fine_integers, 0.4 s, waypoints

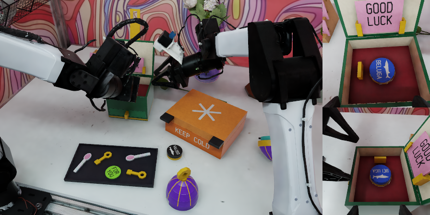R 393 53 132, -10 89 -44, 99 11 0, 44. L 333 141 123, 80 10 -59, 8 -100 -5, 74. Camera -243 -130 566, 74 20 -64, 26 -97 0
39317,5251,13243,-14404,-16027,-8925,4373,33251,14069,12296,-27338,-794,-13750,7439

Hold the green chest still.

39331,5175,13219,-14413,-16063,-8946,4454,29176,13688,10593,-26877,-1658,-14992,6406
